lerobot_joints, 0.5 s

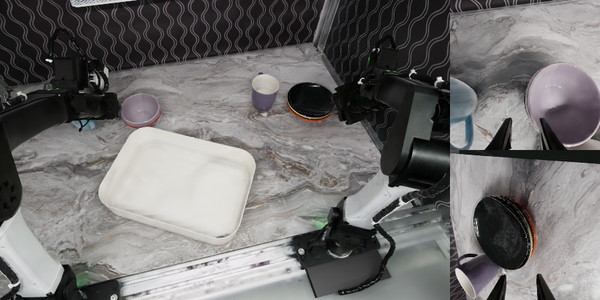R joints -28 87 54 -27 -17 57, 341 -435 101, 55 2 -83, -82 -16 -55, 31. L joints -13 106 73 -16 7 -1, 474 184 112, 59 -24 -77, -26 -96 10, 32. Camera -128 1 723, 54 -13 -84, -23 -97 0
{"right_j1.pos": -28.5, "right_j2.pos": 86.8, "right_j3.pos": 53.7, "right_j4.pos": -26.7, "right_j5.pos": -16.5, "right_j6.pos": 56.8, "right_grip.pos": 34, "left_j1.pos": -12.6, "left_j2.pos": 106.2, "left_j3.pos": 72.9, "left_j4.pos": -16.2, "left_j5.pos": 6.8, "left_j6.pos": -0.9, "left_grip.pos": 34}

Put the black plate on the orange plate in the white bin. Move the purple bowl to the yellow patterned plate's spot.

{"right_j1.pos": -28.9, "right_j2.pos": 89.3, "right_j3.pos": 50.6, "right_j4.pos": -22.5, "right_j5.pos": -20.0, "right_j6.pos": 58.4, "right_grip.pos": 34, "left_j1.pos": -13.2, "left_j2.pos": 108.3, "left_j3.pos": 73.1, "left_j4.pos": -13.2, "left_j5.pos": 5.4, "left_j6.pos": -2.2, "left_grip.pos": 35}
